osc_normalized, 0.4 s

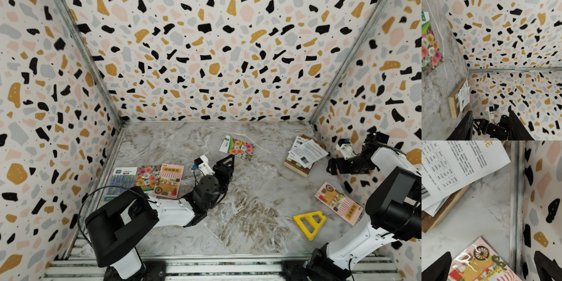R 363 -519 98, 34 -7 -94, 0 -100 7, 94. L 335 -27 211, 87 -50 0, 0 0 100, 39. Camera -55 61 795, 64 -2 -77, -1 -100 1

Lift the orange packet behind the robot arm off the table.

[-0.128, 0.013, -0.035, 0.021, 0.213, 0.396, -0.99, 0.000, 0.000, 0.000, 0.000, 0.000, 0.000, 0.15]
